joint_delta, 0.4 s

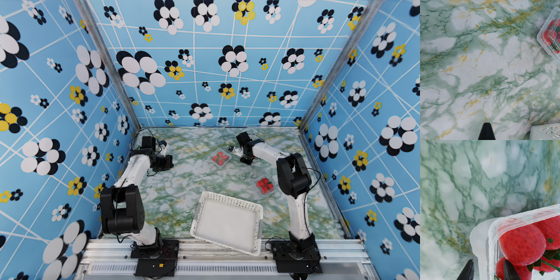R joints 23 128 95 -41 18 -44, 470 -159 29, 38 -18 -91, 82 -39 41, 29. L joints 6 90 66 -45 26 -1, 353 267 128, 35 -40 -85, -4 -91 41, 0. Camera -108 68 900, 64 0 -77, 1 -100 0

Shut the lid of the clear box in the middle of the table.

R500498494501494498494
